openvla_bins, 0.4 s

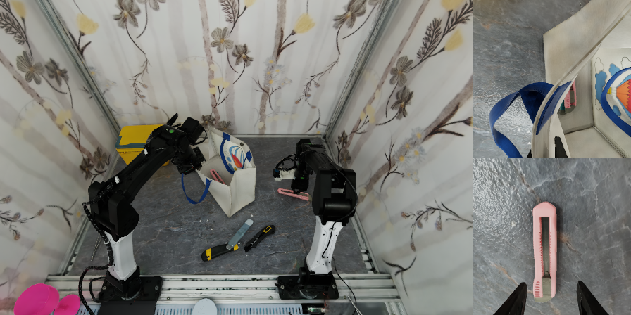R 268 131 974, -1 63 78, 22 -75 62, 50. L -157 45 852, 13 44 89, 86 -49 11, 12. Camera 892, 1 -63 -78

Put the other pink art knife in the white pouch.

128 129 128 127 128 128 127 128 128 128 128 128 128 0
